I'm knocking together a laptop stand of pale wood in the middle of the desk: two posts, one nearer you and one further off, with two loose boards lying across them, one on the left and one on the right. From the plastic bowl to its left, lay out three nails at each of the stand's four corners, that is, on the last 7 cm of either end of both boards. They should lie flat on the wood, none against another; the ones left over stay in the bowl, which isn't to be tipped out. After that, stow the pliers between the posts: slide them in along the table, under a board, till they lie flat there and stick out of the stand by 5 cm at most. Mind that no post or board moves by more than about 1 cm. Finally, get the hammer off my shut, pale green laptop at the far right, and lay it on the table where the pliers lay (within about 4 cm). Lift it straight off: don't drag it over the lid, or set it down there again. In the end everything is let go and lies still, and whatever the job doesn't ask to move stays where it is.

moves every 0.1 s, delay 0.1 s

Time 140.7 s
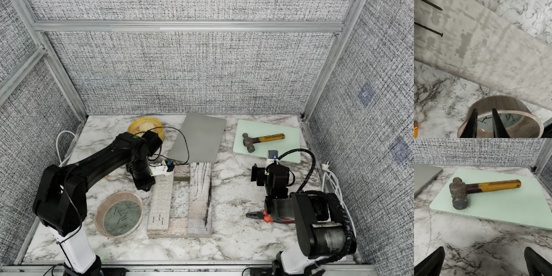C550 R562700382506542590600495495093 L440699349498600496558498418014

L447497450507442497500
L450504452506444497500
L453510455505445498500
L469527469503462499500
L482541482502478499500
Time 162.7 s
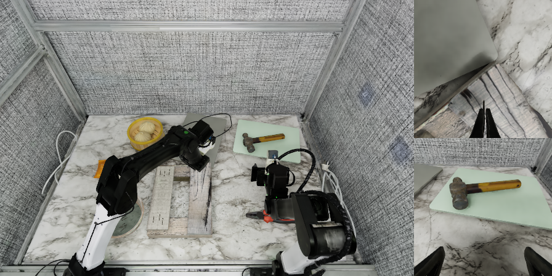C550 R562700382506542590600495495093 L494701379516597520577500437000

L501503499
hold
hold
hold
hold
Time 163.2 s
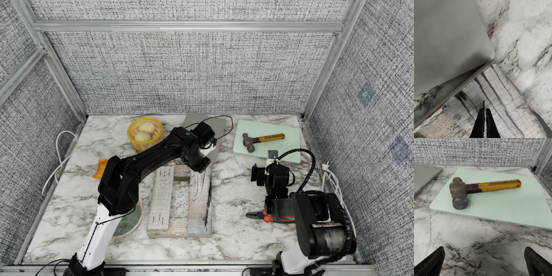C550 R562700382506542590600495495093 L494703379516597519577500436000

L500501501
L501502502
L501503502
L501504502
L502502503
L502500503500500499500
L501500502500500500514
L501499502500500500514
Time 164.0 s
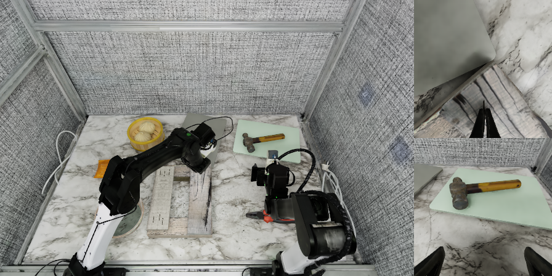C550 R562700382506542590600495495093 L494705379515597518577500436003

L500499502500500500510
hold
L499489501
L498479500
L480475490499508502500
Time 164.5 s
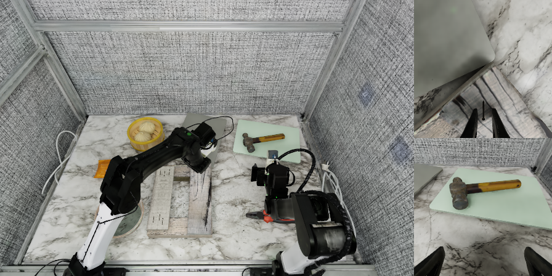C550 R562700382506542590600495495093 L495703379515597518577500436013

L460476479498516503500
L440483465497526506500
L429477465500530504500
L428474468502534501500
L432479468503537499500
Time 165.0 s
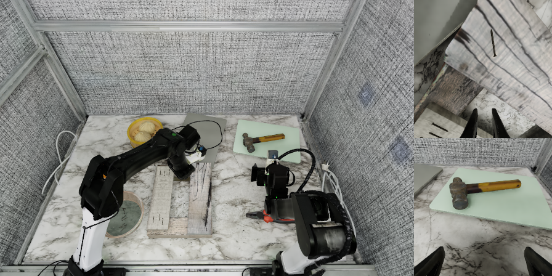C550 R562700382506542590600495495093 L476702368509599508560501420013

L435485467503539500500
L434491465502539501500
L434492464501540501500
L434492464501540501500
L432492462500541502500
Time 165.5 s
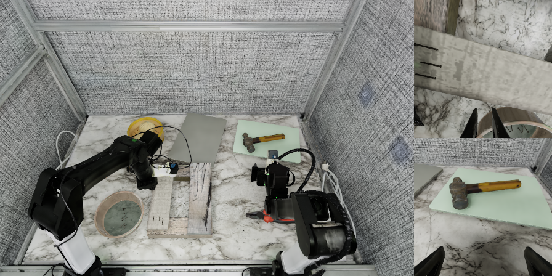C550 R562700382506542590600495495093 L444699354508600501518500402013

L432494458500541503500
L439504462499538505500
L446514467500535507500
L464529481501526509500
L477539493504517510500
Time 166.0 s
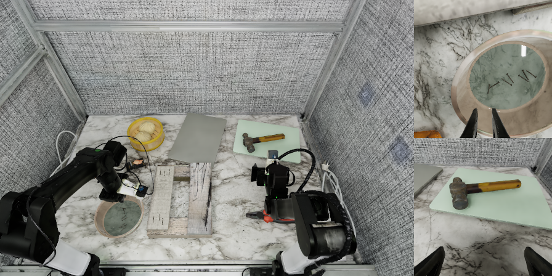C550 R562700382506542590600495495093 L421703341502600496479497402013

L488537504507509509500
L492534509508504508500
L496521509506502506500
L498510506505501503500
L499501504503500502500
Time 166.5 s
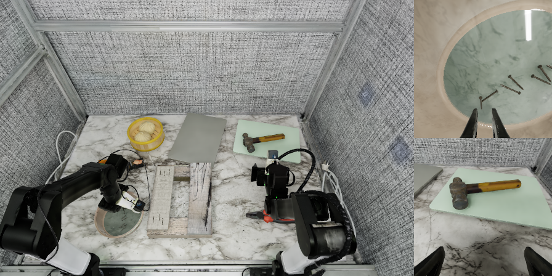C550 R562700382506542590600495495093 L418715343493600502472499404013

hold
L499500496
L499500495
L499500495
L500500495
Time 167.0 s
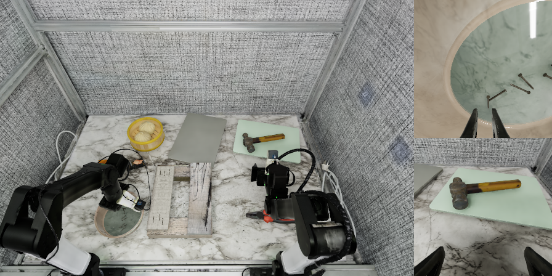C550 R562700382506542590600495495093 L417715343492600503472500404013

L500499497
L500498498
L500498499
L500498499
hold
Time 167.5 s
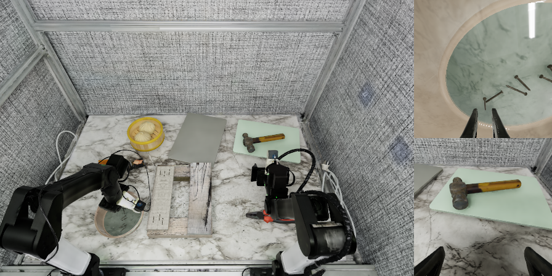C550 R562700382506542590600495495093 L417715343492600503471500404013

hold
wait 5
L500502501
L500505502498500500500
L500507502
L500509502496500500500
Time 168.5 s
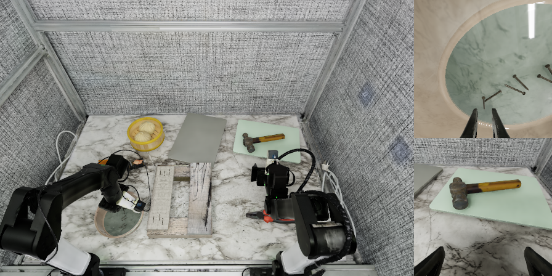C550 R562700382506542590600495495093 L417715342492600502472500404013

L500509502496500500500
L500507503497500500500
L499507503
L499507503
L499507503498500501487
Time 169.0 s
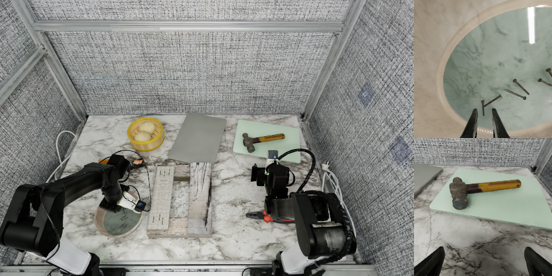C550 R562700382506542590600495495093 L418716342492600500472498404013

L499507503498500501487
L498507503
L499507502
L499496502500500500500
L499485502502500500500
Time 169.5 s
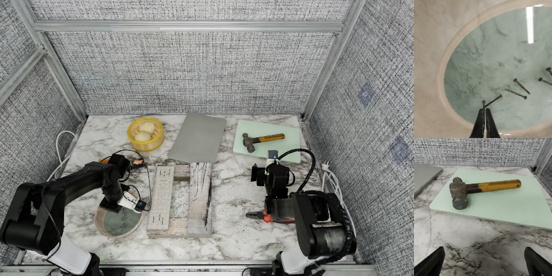C550 R562700382506542590600495495093 L418716342492600499472497404000

L501471499501493493500
L503457496500485487500
L507450493499480481500
L509451489498477478500
L510468486496484482500
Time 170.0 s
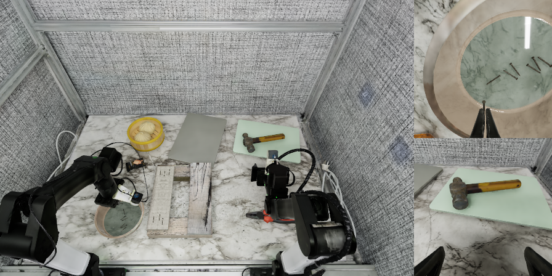C550 R562700382506542590600495495093 L417704343504600500487501401000

L509481488496490488500
L508490492497496492500
L506491497499498494500
L505491500501498495500
L504492501501498496500
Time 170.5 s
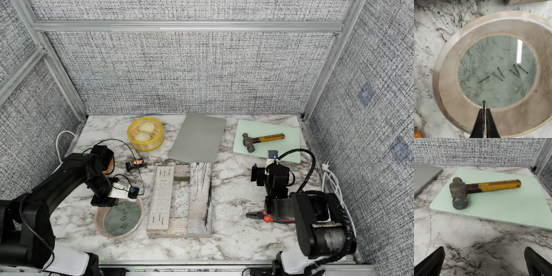C550 R562700382506542590600495495093 L419701339512599496494497400000

L503493502502499497500
L502494502
L501496501
L500498501
hold
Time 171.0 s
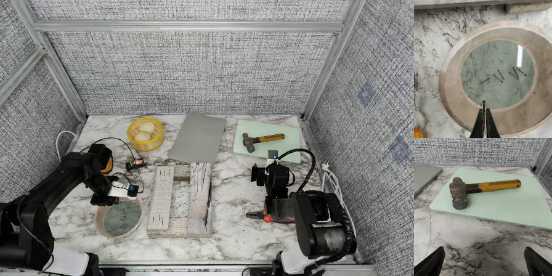C550 R562700382506542590600495495093 L420700340515599498495498400000

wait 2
L510500505500497500500
L520499509500493500500
L541498519500486499500
L557500526500481498500
L569502533500475497500
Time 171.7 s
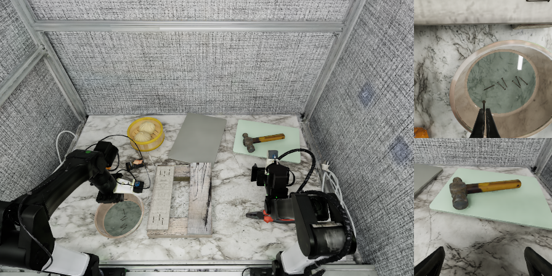C550 R562700382506542590600495495093 L429698344515599500503499400000

L574502537501469497500
L577501539501466496500
L577501541502465496500
L576502541502464497500
L575503541502464498500
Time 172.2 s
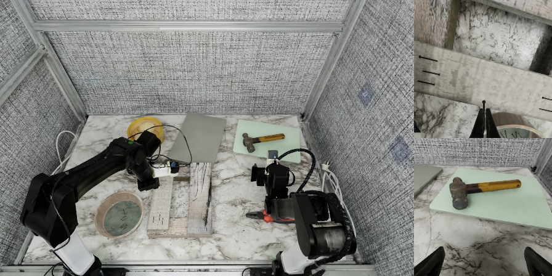C550 R562700382506542590600495495093 L460696357519598506534499406000

L575504540502464499500
L574504540502465499500
L567507536501466500500
L560511532500467500500
L539523521500474502500
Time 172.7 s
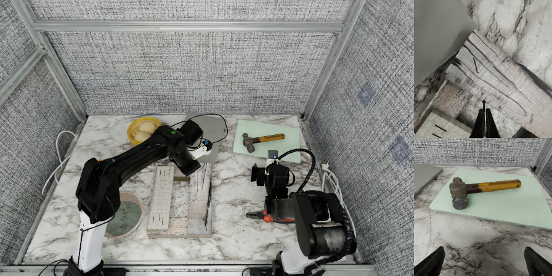C550 R562700382506542590600495495093 L490694371521597515563498422000

L521534512500482503500
L504532504499489504500
L500524505501493503500
L501518505502496503500
L501517505502498503500
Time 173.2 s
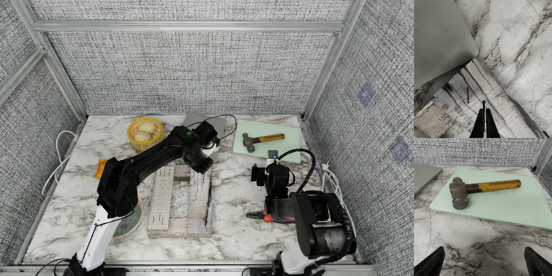C550 R562700382506542590600495495093 L497699374519597516575496434000

L501515505503499503500
L501515505503499503500
L501514504502499503500
L501511502
L502507501
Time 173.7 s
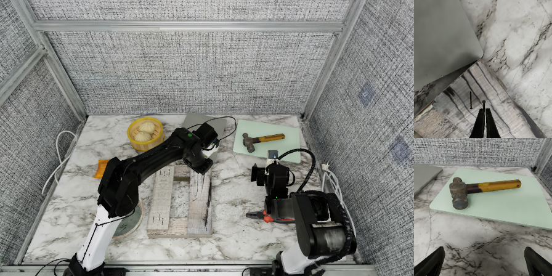C550 R562700382506542590600495495093 L497702376517597519577499436000

L501502500
hold
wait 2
L502500501
L504501504
L504502504
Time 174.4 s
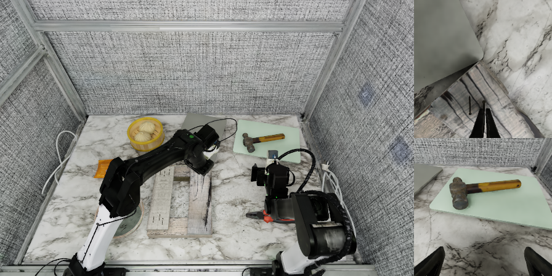C550 R562700382506542590600495495093 L498703376516597519577500436000

L503501503
L501499500
L501498500
L501498500500500500514
L501498500500500500509
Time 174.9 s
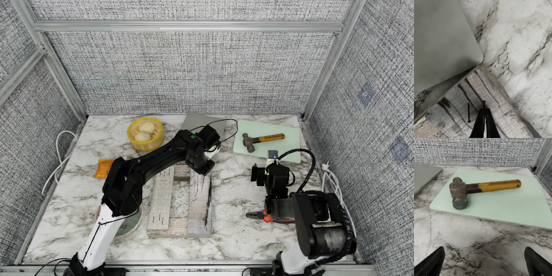C550 R562700382506542590600495495093 L498705377516597519577500436001

L501498501500500500506
L500498501
L499488501
L498478500499500500500
L479474491498491501510
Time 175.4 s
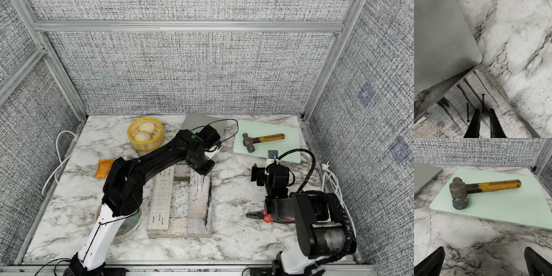C550 R562700382506542590600495495093 L499703377516597519577500436008

L459476480497483501510
L437485467495474502506
L429479467498468499500
L428474475503463496500
L428478478505461496500
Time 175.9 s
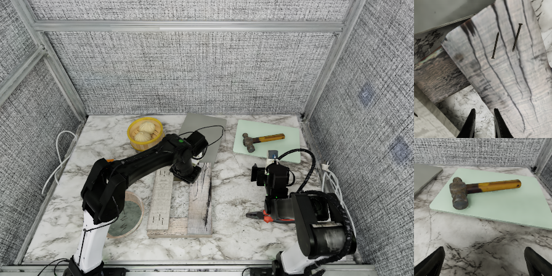C550 R562700382506542590600495495093 L480702364506599512589501454018

L429485476504461497500
L429490474503462498500
L428492472502462498500
L427492471501462498500
L426492469501462499500
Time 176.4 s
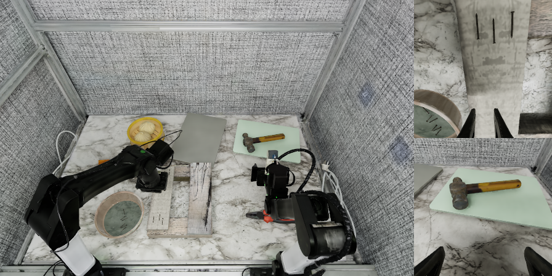C550 R562700382506542590600495495093 L448699350498599513600501505018

L426494467500462500500
L433504467499466500500
L441514469499470501500
L462529477500481501500
L479539487502490500500
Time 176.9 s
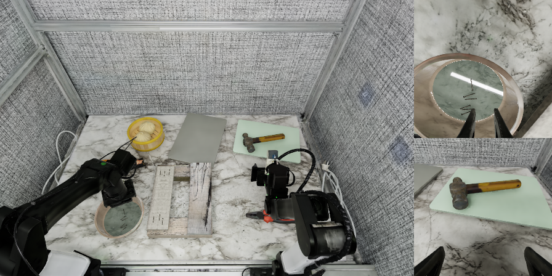C550 R562700382506542590600495495093 L424703338493599509589502546018

L492538498504496499500
L497533505506498499500
L499519509506498499500
L499508508505498499500
L498500506505499499500
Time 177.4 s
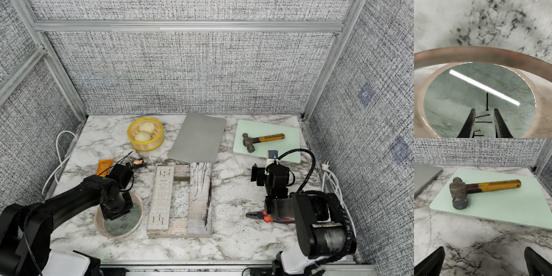C550 R562700382506542590600495495093 L422715337493599511588501548018

L497499503503499500500
L496499500
L496499498
L496500497
L497499498
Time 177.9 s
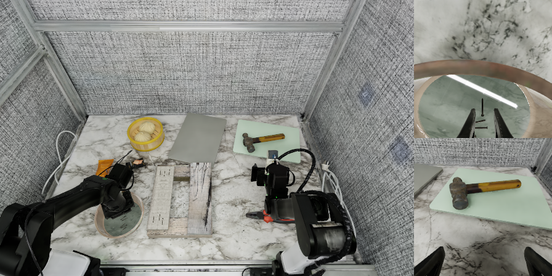C550 R562700382506542590600495495093 L422716337493599513588500548018

L498498500
L499498500
hold
hold
hold
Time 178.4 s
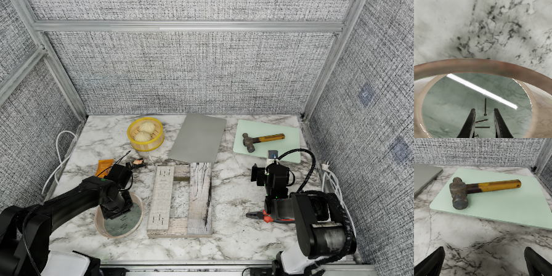C550 R562700382506542590600495495093 L422715337493599514587499549018

hold
L502503499498501500500
L503505500497502501500
L503507500496502501500
L503509500495501501500
L502507501496501501500
L503505502497501501500
L503505502
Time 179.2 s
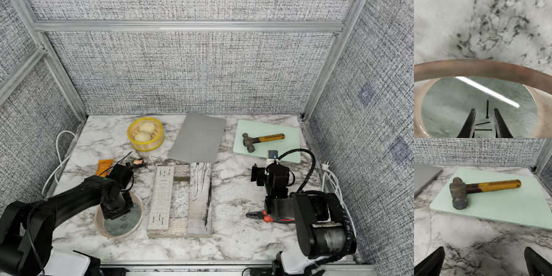C550 R562700382506542590600495495093 L421717337492599510587502549018

L502505502
L502505502498501500482
L502505502498501500482
L501505500498501501494
L500505497
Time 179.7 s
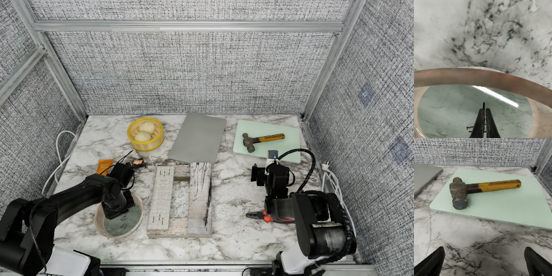C550 R562700382506542590600495495093 L422717338493599510587501549000

L500495497499500501500
L500485498500500500500
L500467499501507500500
L501449500503513500500
L521442514505524499500
L538447521504533499500
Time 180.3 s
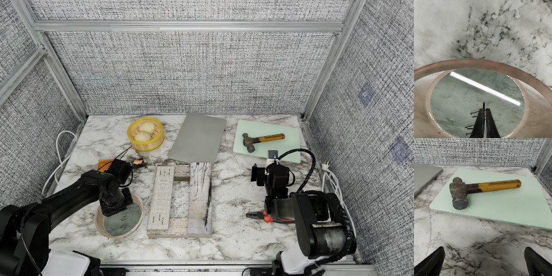C550 R562700382506542590600495495093 L423705340494599514591500541000

L557468528501537500500
L566485532500537500500
L570495535500536500500
L573495538501535498500
L575491542503535497500
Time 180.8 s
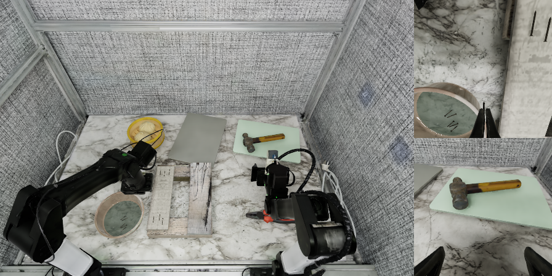C550 R562700382506542590600495495093 L444699353498599517600502501000

L577490544504535496500
L577491542504536496500
L576493539502537497500
L571496534501536497500
L567498530501535498500
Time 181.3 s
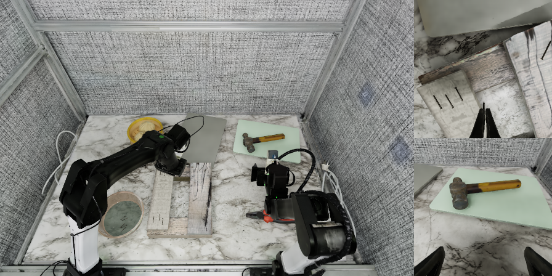C550 R562700382506542590600495495093 L473698373508597521591501459000

L546509516500526498500
L530518506500518498500
L514516496498510498500
L511508498499506497500
L511503499500504497500
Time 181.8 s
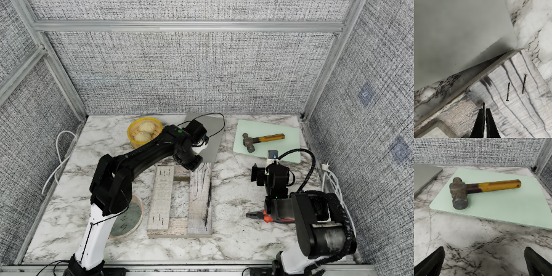C550 R562700382506542590600495495093 L486702380512597520579503438000

L510502499500504497500
L510502498499503497500
L510502498499503497500
L509502498499502497500
L507501498499502498500
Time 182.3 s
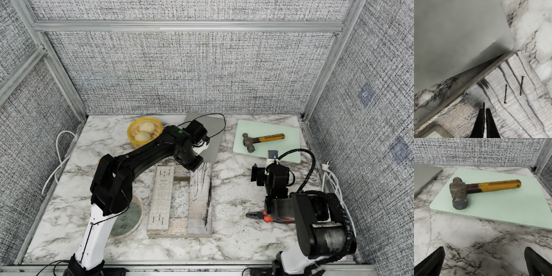C550 R562700382506542590600495495093 L488703380514597519577501437000

L504499500
L502498501
L501498502
L500497502
L500497501
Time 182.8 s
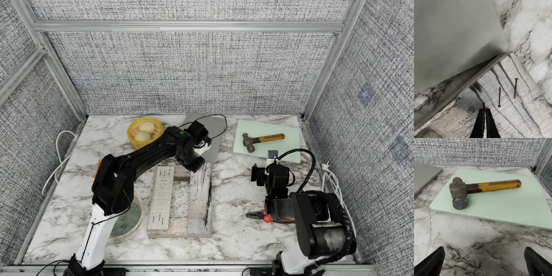C550 R562700382506542590600495495093 L489703379515597518577500436000

L499498501
L499498501
hold
hold
hold
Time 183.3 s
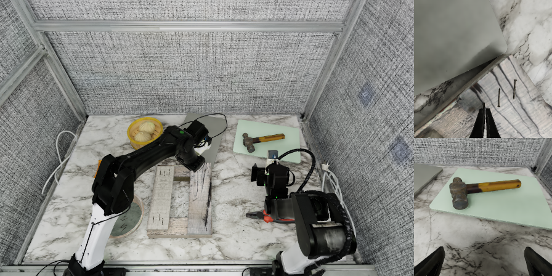C550 R562700382506542590600495495093 L489703380516597519577500436000

hold
L500502501
L502504503
L502505503
L501507501
L499506500
L499505500
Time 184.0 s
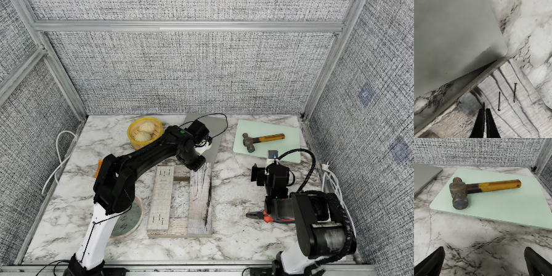C550 R562700382506542590600495495093 L490703381516597519577500436000

L499506500500500500514
L499506500500500500509
L499506500500500500506
L499506499
L498494497499500501500
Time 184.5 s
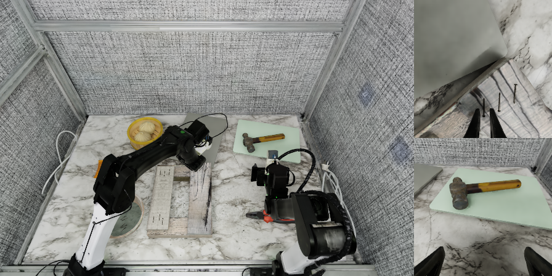C550 R562700382506542590600495495093 L490703381516597519577500436009

L496481497
L477477484497486501524
L458477471495473500524
L437483455493461500513
L429478455496453499500
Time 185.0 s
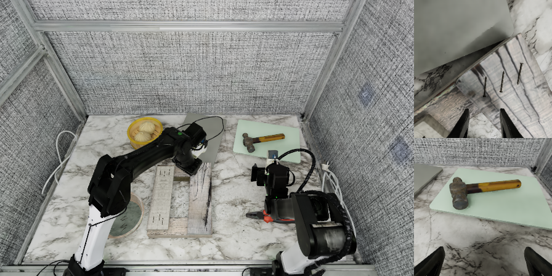C550 R562700382506542590600495495093 L480703370509599511585498448032

L427478461499448498500
L428483463500446498500
L428490461499446499500
L427493458497446500500
L426494457497446501500
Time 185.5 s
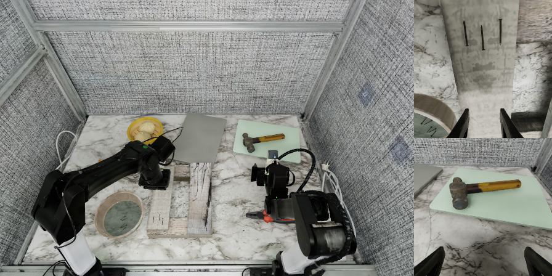C550 R562700382506542590600495495093 L452699351502600509600497508032

L425494455496446501500
L429502455495448502500
L435509455494451502500
L455526467494466501500
L473539478496480499500
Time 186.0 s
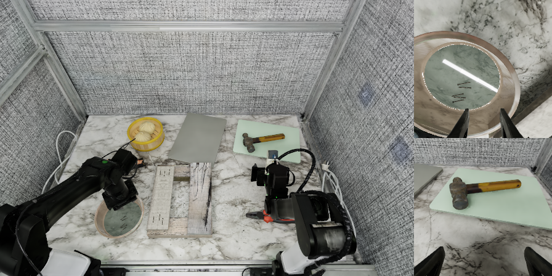C550 R562700382506542590600495495093 L428701336499600504580499560032

L489541490499491498500
L497538500502496497500
L500522506503497497500
L501510507503498498500
L500501506503498499500
